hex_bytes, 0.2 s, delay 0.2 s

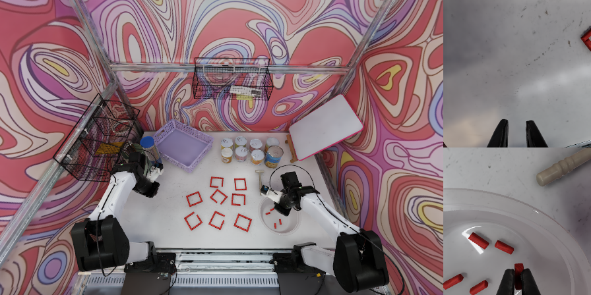R 270 839 329, -11 97 23, 54 -13 83, 6. L -308 774 362, 6 99 15, 93 0 -36, 18. Camera 896, 0 78 63, 100 -1 0

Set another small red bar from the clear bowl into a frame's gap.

9327B77B684780975CFFF800800800800800800CBA
